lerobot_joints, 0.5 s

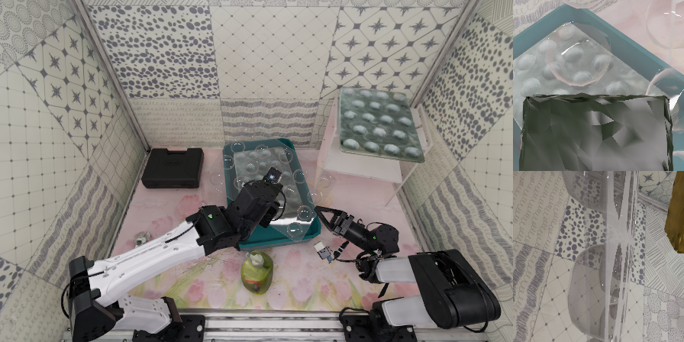R joints 9 82 11 85 -47 -105, 278 -136 215, 55 82 15, -43 12 90, 7. L joints -58 75 72 -31 -31 -4, 278 30 296, 80 -33 -51, -49 -84 -22, 51. Camera -119 55 884, 64 0 -77, 0 -100 0
{"right_j1.pos": 9.3, "right_j2.pos": 81.8, "right_j3.pos": 10.5, "right_j4.pos": 84.8, "right_j5.pos": -47.4, "right_j6.pos": -105.5, "right_grip.pos": 7, "left_j1.pos": -58.1, "left_j2.pos": 75.4, "left_j3.pos": 71.6, "left_j4.pos": -30.9, "left_j5.pos": -31.2, "left_j6.pos": -3.6, "left_grip.pos": 55}

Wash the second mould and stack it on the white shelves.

{"right_j1.pos": 9.3, "right_j2.pos": 81.8, "right_j3.pos": 10.5, "right_j4.pos": 84.8, "right_j5.pos": -47.4, "right_j6.pos": -105.5, "right_grip.pos": 0, "left_j1.pos": -50.5, "left_j2.pos": 87.5, "left_j3.pos": 79.3, "left_j4.pos": -22.4, "left_j5.pos": -28.2, "left_j6.pos": 3.6, "left_grip.pos": 50}
